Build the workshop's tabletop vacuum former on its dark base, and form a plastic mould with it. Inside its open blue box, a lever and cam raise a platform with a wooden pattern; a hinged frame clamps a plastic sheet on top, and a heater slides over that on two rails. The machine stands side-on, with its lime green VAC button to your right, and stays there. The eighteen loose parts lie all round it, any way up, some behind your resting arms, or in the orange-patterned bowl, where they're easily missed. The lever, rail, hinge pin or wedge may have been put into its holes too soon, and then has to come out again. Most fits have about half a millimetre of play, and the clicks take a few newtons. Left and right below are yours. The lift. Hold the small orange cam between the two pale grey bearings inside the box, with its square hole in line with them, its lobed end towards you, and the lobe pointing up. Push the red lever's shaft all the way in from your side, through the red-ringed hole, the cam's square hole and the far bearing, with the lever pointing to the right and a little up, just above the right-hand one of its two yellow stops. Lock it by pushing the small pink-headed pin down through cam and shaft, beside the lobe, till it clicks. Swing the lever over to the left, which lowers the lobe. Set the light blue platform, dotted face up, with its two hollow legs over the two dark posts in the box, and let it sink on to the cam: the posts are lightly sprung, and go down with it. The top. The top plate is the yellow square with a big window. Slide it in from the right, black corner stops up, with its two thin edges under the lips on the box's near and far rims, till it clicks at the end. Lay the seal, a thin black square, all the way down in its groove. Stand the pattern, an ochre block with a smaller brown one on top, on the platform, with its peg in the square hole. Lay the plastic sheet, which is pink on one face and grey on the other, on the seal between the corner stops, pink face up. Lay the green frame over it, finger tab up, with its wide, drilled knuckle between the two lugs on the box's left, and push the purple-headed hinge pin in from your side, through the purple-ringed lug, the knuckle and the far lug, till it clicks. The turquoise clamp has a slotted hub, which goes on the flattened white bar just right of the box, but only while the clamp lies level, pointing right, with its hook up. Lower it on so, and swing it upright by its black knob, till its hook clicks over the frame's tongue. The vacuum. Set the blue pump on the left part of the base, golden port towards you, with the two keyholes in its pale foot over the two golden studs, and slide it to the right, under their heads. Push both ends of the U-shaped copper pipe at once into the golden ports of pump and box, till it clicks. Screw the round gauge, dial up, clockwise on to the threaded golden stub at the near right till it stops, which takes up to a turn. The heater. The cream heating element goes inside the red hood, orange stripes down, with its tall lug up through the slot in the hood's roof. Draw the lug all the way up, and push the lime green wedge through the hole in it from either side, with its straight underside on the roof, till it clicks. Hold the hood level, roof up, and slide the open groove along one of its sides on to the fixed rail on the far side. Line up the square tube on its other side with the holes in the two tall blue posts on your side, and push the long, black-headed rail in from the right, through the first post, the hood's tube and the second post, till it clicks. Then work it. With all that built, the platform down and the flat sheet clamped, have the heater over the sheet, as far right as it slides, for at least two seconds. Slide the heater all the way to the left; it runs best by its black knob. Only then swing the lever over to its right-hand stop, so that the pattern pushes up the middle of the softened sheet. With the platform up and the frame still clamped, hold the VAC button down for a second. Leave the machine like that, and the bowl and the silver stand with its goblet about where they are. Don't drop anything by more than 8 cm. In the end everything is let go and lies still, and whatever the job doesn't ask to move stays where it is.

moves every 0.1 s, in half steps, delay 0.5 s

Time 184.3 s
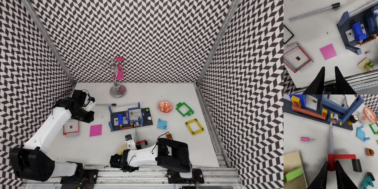C551 R494713321524567570590457510021 L422679349507597524596500473024

R532504513505502479490
R531504508505502479490
R532504507505502479490
R530504506505500479490
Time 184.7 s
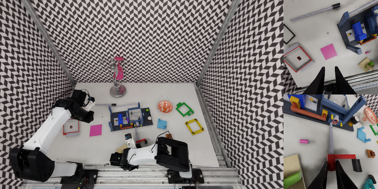C551 R493713323524567570590457510021 L422678349506597524596501472024

R530502506505500479490
R530504506505502479490
R530502504505502480490
R525498502503502486490
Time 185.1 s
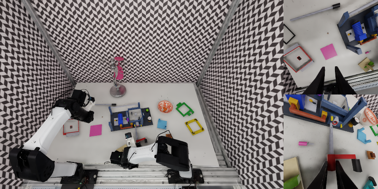C551 R493713324524567570590457510021 L422678349506597524596501472024

R515494501503502492490
R508496501
R504498499
hold
hold
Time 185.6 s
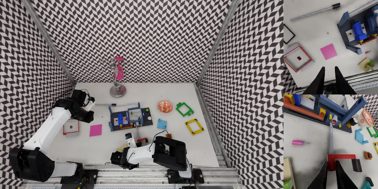C551 R496715325529564571587451510021 L422678349506597524596501472024

hold
hold
R497500501
R499498504497498501490
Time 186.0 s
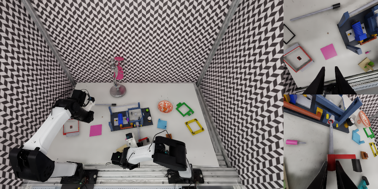C551 R498714325531562572585448508021 L422678349506597524596501472024

R498498506
R497498508
R495498509497496503490
R493498508498496506490
R494498504498496506490
R497498503
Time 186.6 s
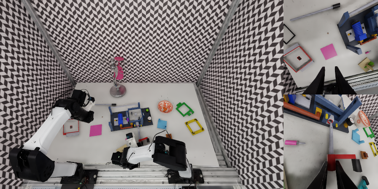C551 R498714325531562572585448508021 L422678349506597524596501472024

R498496499
R498496499
R500494500
R500494500
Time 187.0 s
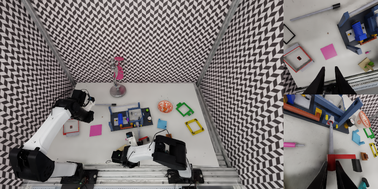C551 R498714327531563571585448508021 L422678349506597525596501472024

R498496499
R496498499
R499502497
hold
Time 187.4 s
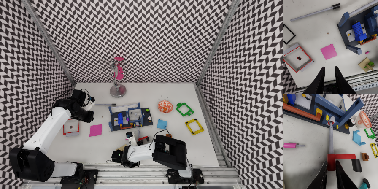C551 R497714327530563572585448509021 L422678349506597525596501472024

hold
hold
hold
hold
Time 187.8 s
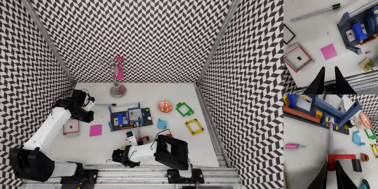C551 R497713327529563572586450509021 L422678349506597525596501472024

hold
R499500504
R497500508
R497500508
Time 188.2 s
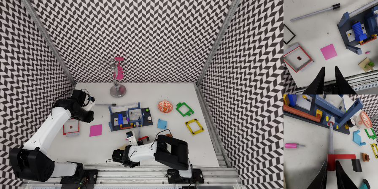C551 R497714327529564571586450510021 L422678349506597525596501472024

R498500506
R497500503
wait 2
R495498515
R492498529
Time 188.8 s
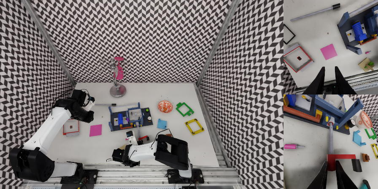C551 R497714327529564571586450510021 L422678349506597525596501472024

R489498538
R488498540
R491500533
R492500529
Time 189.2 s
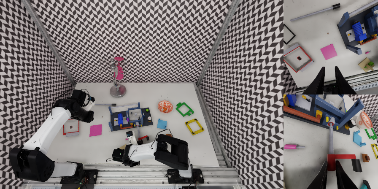C551 R497714328529564571586450510021 L422678349506597525596501472024

R493500525
R492502525
R492502523
R493502521
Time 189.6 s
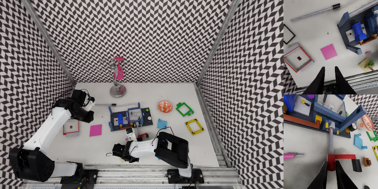C551 R496713333529565571586451510021 L422678349506597525596501472024

R495502515502500513490
R494504511499500527490
R497504508498500537490
R494500504493500544490
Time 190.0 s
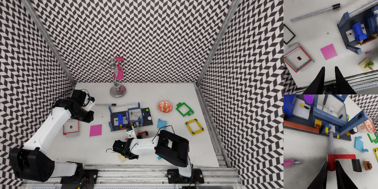C551 R496713336528565570586451511021 L422678349506597525596501472024

R494500506495502547490
R494502506495502547490
R494502504495502547490
R494502504495502547490
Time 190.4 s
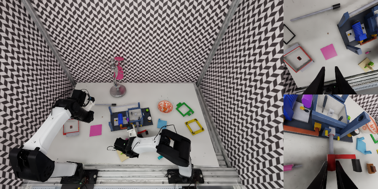C551 R496714337523567570590457511021 L422678349506597525596501472024

R494500504495502547490
R494500506494502549490
R494500506494502549490
R494500506494502549490
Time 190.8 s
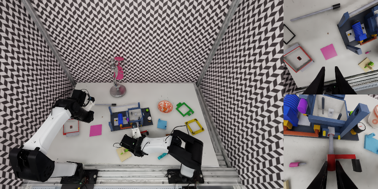C551 R495713337507574567597479513021 L422678349506597525596501472024

R494500506495502534490
R492500504497504522490
R494500504498504512490
R495500502499504510490
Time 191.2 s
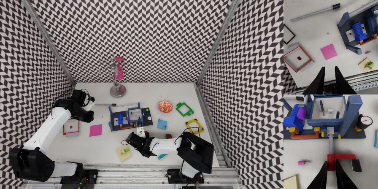C551 R495713337489576565599503513021 L422678349506597525596501472024

R495500502499502508490
R495500502499502508490
R497500503500502506490
hold
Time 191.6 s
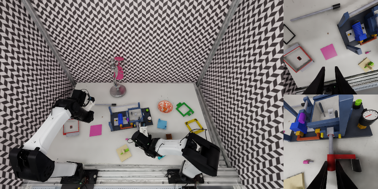C551 R495713337479575562598517513021 L422678349506597525596501472024

hold
hold
hold
R498500499501500498514
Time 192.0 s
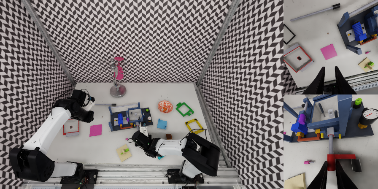C551 R495713338477575562597520512021 L422678349506597525596501472024

R498500499501500498509
R498500499501500498506
R500500500
R500500500
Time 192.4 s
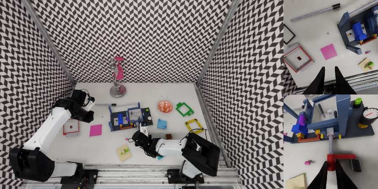C551 R495713338476575562597521511021 L422678349506597525596501472024

hold
hold
R503488486
R507474473
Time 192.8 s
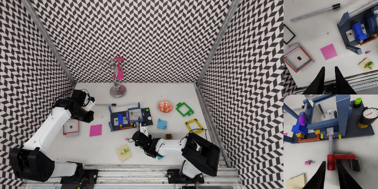C551 R495713338476575562597521511030 L422678349506597525596501472024

R522452465494506498504
R538434464489516496500
R556434485478528490509
R565446501472536484507
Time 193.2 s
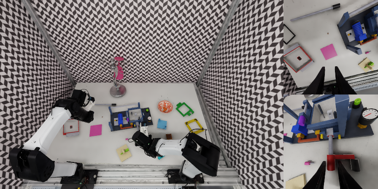C551 R495712338477574563597521511030 L422678349506597525596501472024

R573472527465540478500
R576492543463540477500
R558510528467528480500
R550518528467522485500
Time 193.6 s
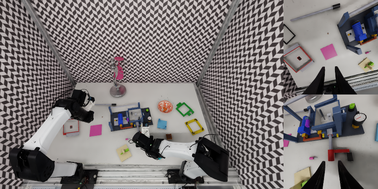C551 R497705334478575562597522507034 L422678349506597525596501472024

R548514533466522488500
R541506541471520492500
R543504547470522494500
R547508541470522496500
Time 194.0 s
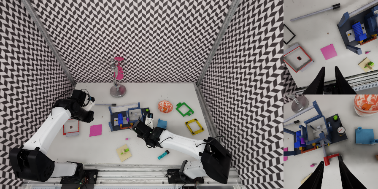C551 R506696343495582557597517484039 L422678349506597525596501472024

R544510538470520496500
R553512537469522498500
R556512534466520499500
R555512531468520502500
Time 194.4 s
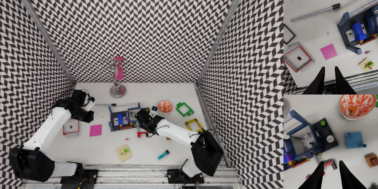C551 R514697352507588546594509468039 L422678349506597525596501472024

R556510534470520502500
R555510531467520504500
R552508533469518504500
R546508539468518506500
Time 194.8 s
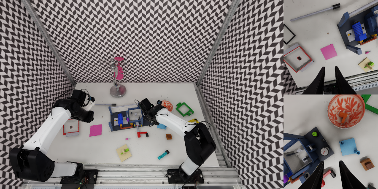C551 R522697362514593535588504453039 L422678349506597525596501472024

R538506543468518506500
R532506549468518506500
R519508524473512505500
R524514510471512505500
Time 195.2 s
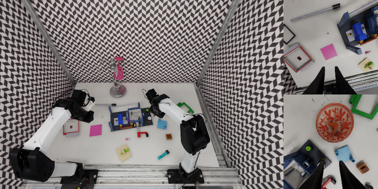C551 R532698372517596523580500440039 L422678349506597525596501472024

R525518500471514505500
R525518508473514505500
R525522507473514504500
R521520494475512504500
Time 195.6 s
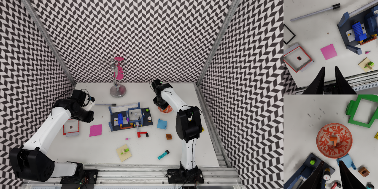C551 R539697385516598514572498431039 L422678349506597525596501472024

R512522485480508504500
R506526477482504504500
R503528480484502503500
R501532484486502504500
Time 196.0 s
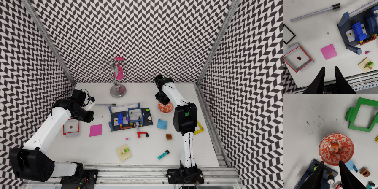C551 R543698391515599507568495427039 L422678349506597525596501472024

R503538484486502504500
R503538486486502504500
R503538484486502504500
R501532485489502502500
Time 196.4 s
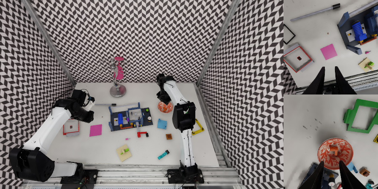C551 R546699393515599503565492424039 L422678349506597525596501472024

R499528485489500502500
R499524485489500502500
R499522485489500502500
R499522485489500502500
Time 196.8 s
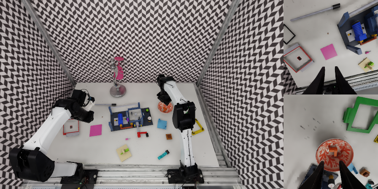C551 R546701393515599501565491424039 L422678349506597525596501472024

R499522485489500502500
R499520485490500503500
R499512489493500502500
R501506492
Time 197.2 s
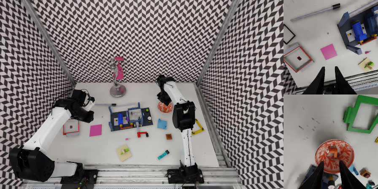C551 R547702393515599501564491424039 L422678349506597525596501472024

hold
hold
hold
hold
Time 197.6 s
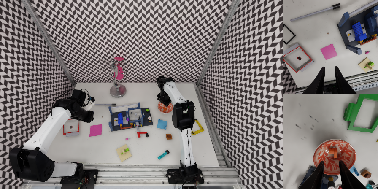C551 R546705392514599498564489424039 L422678349506597525596501472024

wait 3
R503504499
R507508498
R506518500
R506522506
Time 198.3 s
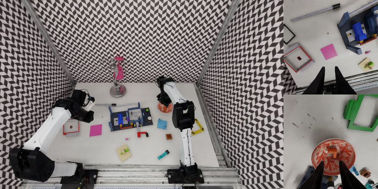C551 R546705391514599497564488424039 L422678349506597525596501472024

R502524511508498503500
R501524515509498503500
R500510519509498503500
R499504523512498502500
R497504522512498502500
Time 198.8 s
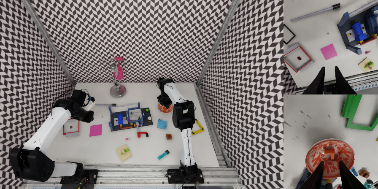C551 R547708389514599493564485424039 L422678349506597525596501472024

R498508518510498501500
R499506515508498501500
R501510511506498500500
R501516509
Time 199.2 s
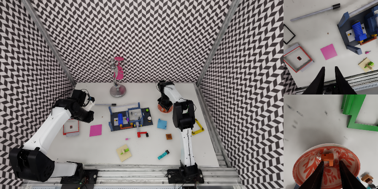C551 R548714388514599492564485424039 L422678349506597525596501472024

R502520507
R505522504
R505514504
R503506510
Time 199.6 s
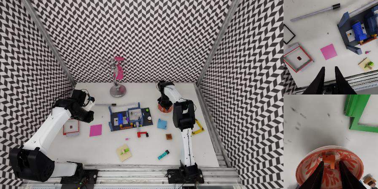C551 R548714390514599494564487424039 L422678349506597525596501472024

R502502513
R502502511
R502502511
R503502510
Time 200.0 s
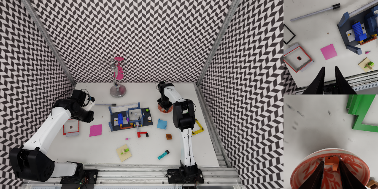C551 R548717389513599494564487424039 L422678349506597525596501472024

R501500509
R502502507
R503502503
hold
